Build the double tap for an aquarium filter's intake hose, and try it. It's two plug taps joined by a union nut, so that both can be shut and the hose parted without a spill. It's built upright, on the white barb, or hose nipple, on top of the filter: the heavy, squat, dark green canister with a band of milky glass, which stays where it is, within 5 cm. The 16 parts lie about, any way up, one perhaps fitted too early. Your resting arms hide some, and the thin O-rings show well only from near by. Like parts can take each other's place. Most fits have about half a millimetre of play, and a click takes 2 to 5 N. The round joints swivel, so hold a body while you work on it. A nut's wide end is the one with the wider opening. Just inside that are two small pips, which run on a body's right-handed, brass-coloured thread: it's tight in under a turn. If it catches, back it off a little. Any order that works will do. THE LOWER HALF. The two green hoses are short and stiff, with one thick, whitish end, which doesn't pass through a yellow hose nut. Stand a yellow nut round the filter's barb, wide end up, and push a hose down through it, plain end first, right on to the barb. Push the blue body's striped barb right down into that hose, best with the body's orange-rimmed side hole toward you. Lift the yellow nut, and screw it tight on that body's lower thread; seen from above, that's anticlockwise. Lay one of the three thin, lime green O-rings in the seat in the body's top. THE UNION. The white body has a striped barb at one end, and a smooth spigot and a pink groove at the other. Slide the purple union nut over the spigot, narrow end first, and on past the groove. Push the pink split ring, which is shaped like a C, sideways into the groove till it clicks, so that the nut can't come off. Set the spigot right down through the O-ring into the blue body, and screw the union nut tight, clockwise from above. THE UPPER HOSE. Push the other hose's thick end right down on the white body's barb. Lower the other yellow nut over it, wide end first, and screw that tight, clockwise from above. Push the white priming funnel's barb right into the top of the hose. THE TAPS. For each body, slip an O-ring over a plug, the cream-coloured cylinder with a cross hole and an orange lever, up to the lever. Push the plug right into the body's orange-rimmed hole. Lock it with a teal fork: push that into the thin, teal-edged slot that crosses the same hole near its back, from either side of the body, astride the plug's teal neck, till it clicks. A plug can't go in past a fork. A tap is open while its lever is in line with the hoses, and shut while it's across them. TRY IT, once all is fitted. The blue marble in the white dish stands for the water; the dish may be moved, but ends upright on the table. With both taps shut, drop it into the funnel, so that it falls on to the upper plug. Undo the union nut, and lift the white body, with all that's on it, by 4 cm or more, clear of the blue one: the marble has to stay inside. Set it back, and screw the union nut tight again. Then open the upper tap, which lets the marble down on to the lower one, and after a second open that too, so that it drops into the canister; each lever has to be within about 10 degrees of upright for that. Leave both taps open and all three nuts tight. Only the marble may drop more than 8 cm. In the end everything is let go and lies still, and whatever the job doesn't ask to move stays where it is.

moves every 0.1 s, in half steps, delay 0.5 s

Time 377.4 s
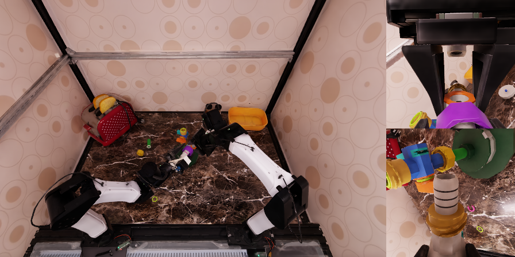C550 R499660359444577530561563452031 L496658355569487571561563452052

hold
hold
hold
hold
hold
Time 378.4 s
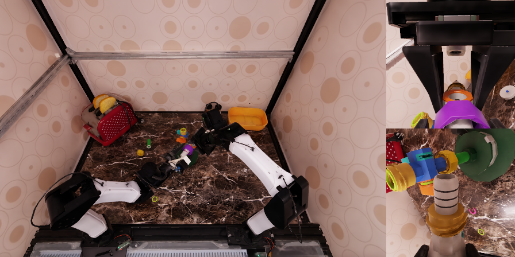C550 R498659360444576532561564453031 L496658355569486571561564453052

L478500478
L467502467
L462500463501498498500
L454512461496496499500
L446520460494492500500
L436532471482486496500
L431542484472480495500
L429558496463474496500
L430570499459470496500
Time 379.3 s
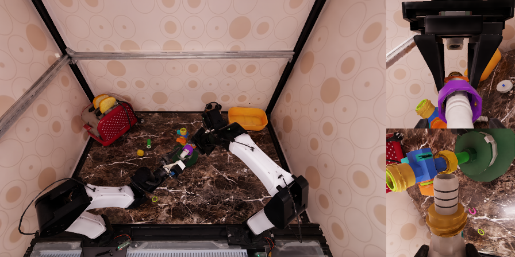C550 R498659360444576532561564453031 L489660349569487571561564453052

L429580498455468497490
L427586498452466498490
L425586495451464495495
L429588492451462495500
L434590490450462497500
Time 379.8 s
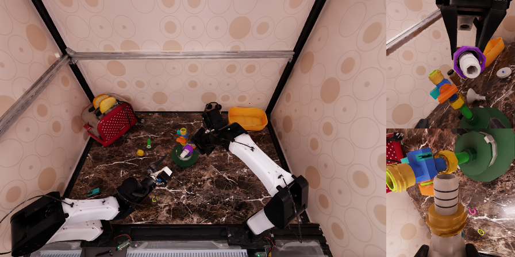C550 R498659360444576532561564453031 L476663343562491578568557453051

L434590488450462497500
L439588487451462495500
L443582487453462494500
L451576487453462494500
L460564488456462491500
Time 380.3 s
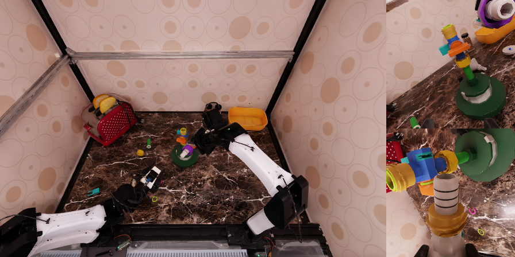C550 R498659360444576532561564453031 L464673341546507589580540455042

L472552488458462487500
L480552485458464487500
L484556484459466490500
L486554485461466491500
L490546486465468492500
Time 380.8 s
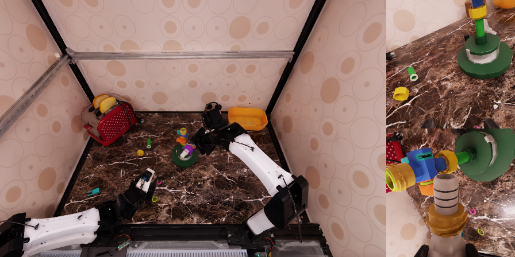C550 R498659360444576532561564453031 L455686338529530591590524463042

L496542486467470493500
L503536486468474493500
L505536485470476494500
L509532486472478495500
L511528487476482496500
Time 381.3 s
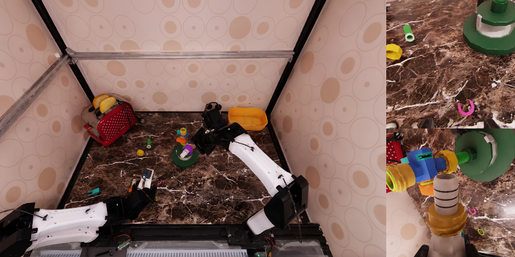C550 R498659360444576532560564453031 L453696336516551585597509477042

L511524493479486499500
L508522496484488503500
L505518498486492504500
L501516503490492505500
L498514506494494506500
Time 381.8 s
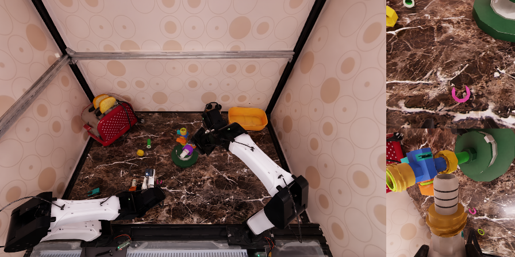C550 R498659360444576532560564453031 L455703334507564577600500491042

L496514511495494507500
L496510511496494505500
L499504510
L500500506
L498500506
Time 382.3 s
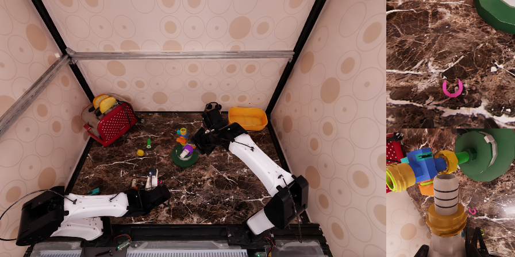C550 R498659360444576532560564453031 L458707334505569572600498495042

L498500506
L498500506
hold
L496502499
L492502497
